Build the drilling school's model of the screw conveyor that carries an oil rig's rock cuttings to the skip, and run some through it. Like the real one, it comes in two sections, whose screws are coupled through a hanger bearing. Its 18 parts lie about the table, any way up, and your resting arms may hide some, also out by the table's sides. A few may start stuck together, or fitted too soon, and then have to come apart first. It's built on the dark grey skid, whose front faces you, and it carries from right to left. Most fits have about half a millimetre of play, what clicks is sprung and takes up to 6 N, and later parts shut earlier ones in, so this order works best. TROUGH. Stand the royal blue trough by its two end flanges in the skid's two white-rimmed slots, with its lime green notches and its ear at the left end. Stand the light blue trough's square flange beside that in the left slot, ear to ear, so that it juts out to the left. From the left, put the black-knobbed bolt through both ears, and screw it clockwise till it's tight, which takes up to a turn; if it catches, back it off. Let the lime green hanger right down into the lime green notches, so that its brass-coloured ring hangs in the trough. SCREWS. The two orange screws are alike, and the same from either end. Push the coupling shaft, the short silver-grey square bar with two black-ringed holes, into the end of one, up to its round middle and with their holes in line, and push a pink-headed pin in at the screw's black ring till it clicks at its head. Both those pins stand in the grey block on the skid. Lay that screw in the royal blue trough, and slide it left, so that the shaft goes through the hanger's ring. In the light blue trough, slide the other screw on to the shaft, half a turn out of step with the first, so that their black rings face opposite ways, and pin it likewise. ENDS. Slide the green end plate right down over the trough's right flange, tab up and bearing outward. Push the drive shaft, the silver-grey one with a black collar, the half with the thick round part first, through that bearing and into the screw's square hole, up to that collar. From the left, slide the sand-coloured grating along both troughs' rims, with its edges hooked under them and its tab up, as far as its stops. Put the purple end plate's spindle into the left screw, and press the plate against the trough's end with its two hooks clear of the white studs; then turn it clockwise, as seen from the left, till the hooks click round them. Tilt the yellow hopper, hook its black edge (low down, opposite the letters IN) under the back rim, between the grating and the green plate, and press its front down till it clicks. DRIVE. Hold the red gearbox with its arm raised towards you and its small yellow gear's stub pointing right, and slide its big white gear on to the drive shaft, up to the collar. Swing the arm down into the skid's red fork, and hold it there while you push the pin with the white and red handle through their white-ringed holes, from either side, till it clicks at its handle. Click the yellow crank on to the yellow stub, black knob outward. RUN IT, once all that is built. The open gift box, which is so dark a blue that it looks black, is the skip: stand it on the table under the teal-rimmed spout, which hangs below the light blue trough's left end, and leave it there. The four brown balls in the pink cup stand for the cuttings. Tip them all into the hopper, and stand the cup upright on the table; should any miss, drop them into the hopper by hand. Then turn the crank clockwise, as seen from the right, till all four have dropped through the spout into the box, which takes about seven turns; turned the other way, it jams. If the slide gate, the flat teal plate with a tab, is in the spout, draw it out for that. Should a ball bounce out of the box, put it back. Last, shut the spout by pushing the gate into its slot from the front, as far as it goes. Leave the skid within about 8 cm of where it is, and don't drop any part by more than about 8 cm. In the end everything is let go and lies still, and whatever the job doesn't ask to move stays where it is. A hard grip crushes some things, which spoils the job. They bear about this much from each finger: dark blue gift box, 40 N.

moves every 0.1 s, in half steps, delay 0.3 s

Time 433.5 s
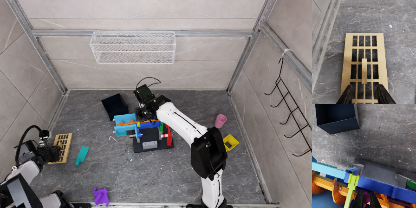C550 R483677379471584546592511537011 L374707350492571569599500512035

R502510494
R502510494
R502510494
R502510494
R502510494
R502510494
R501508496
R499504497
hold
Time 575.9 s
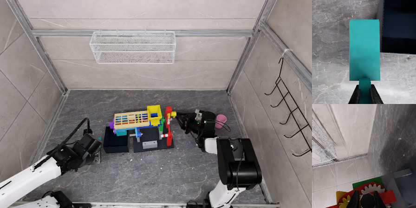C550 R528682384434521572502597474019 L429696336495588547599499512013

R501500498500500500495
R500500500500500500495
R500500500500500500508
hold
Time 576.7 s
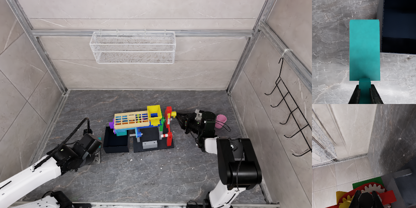C550 R528682384434521572502597474015 L429696336495588547599499512013

R509492461
R506484458
R504472463
R502464469
R500456481
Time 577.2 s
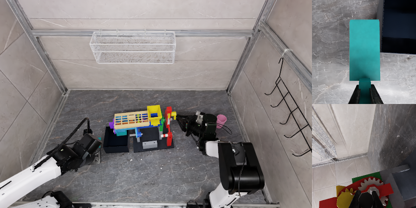C550 R529682380435521573502597474015 L429696336495588547599499512013

R501452490
R499452504
R492448516
R490450530
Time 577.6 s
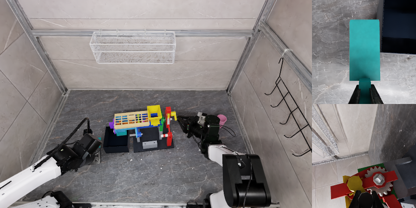C550 R529677375435521573503597474015 L429696336495588547599499512013

R491452539
R494462549
R492480554
R492500554
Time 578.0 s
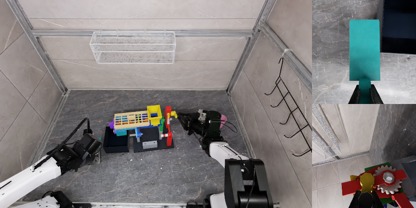C550 R529671377434522572503596473015 L429696336495588547599499512013

R493510552
R491526545
R493538540
R495548526
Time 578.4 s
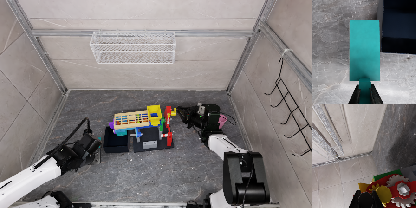C550 R528668384434521572503597474015 L429696336495588547599499512013

R497556516
R502562501493502502500
R506566489493502502500
R508566475491502501500
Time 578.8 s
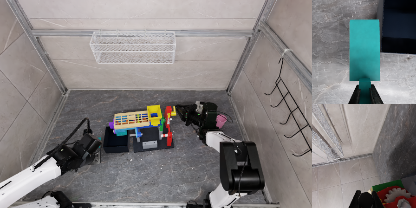C550 R527671389433519572503597477015 L429696336495588547599499512013

R506560464489500501500
R502532458
R503506459
R503494454
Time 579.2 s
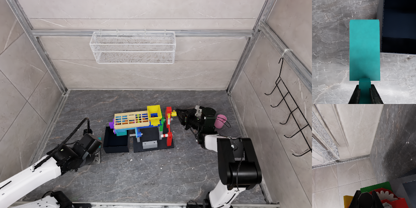C550 R528680387435521573503597475015 L429696336495588547599499512013

R505486455
R502472463
R502462469
R500456481
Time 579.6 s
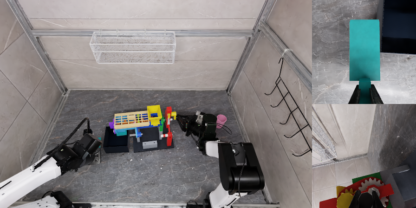C550 R529682380435521573502597474015 L429696336495588547599499512013

R501450490
R498450506
R492448516
R492450531
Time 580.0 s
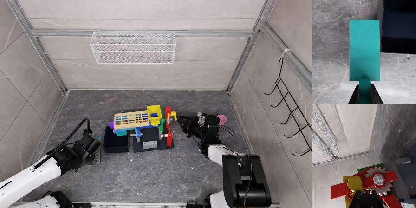C550 R529677375435521573502597474015 L429696336495588547599499512013

R491452539
R494462549
R491476556
R492500554
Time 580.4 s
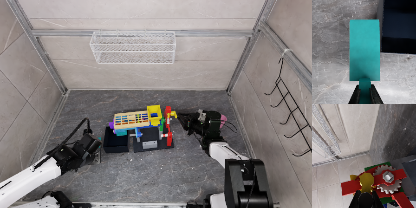C550 R529672376434523572502596472015 L429696336495588547599499512013

R493510552
R493526544
R493538538
R495548526
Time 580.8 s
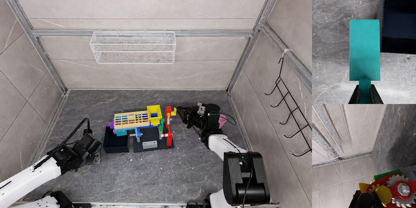C550 R528668383434521572502597474015 L429696336495588547599499512013

R496558518
R501562503494502500500
R506568489493502502500
R507564475491502501500
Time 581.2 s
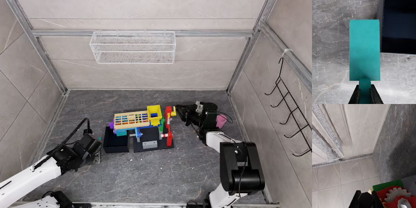C550 R528671389434519572503597477015 L429696336495588547599499512013

R505556466491500501500
R503528461
R503506459
R504494453
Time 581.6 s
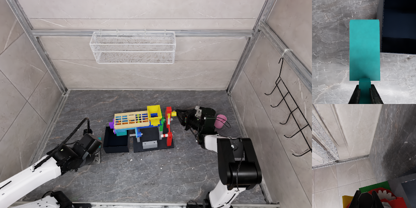C550 R528680387435521573503597474015 L429696336495588547599499512013

R504486453
R502472463
R502464469
R502456482
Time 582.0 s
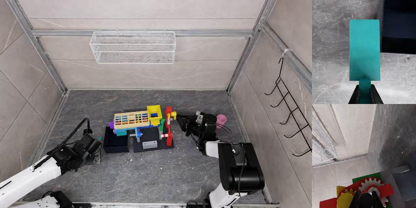C550 R529681380435521573503597475015 L429696336495588547599499512013

R501452490
R498452506
R492448516499494502500
R490450530
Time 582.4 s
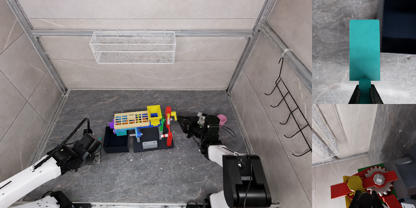C550 R529677375435521573502597474015 L429696336495588547599499512013

R491450539
R492464548
R493482552
R491500552
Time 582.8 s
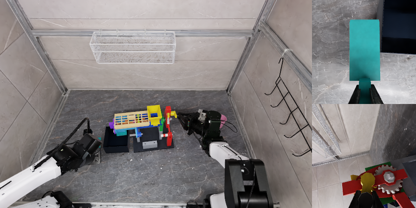C550 R529671377434522572502596473015 L429696336495588547599499512013

R491510550
R491526545
R493536538
R493548525
